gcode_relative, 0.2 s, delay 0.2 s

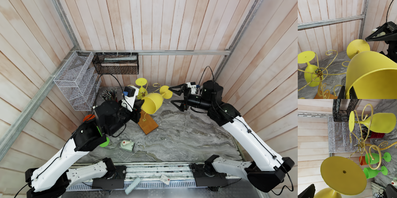R 280 -61 410, 52 81 -25, -9 -25 -97, 91. L 209 92 457, 77 -61 -18, -62 -79 4, 4. Camera -124 66 882, 63 -1 -78, -2 -100 0

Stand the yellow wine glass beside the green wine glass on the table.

T1 G91 G1 X17.0 Y0.2 Z-14.3 A-0.2 B-4.4 C2.3 S92.0
T2 G91 G1 X-8.7 Y1.0 Z-1.4 A0.8 B1.5 C-0.9 S0.0
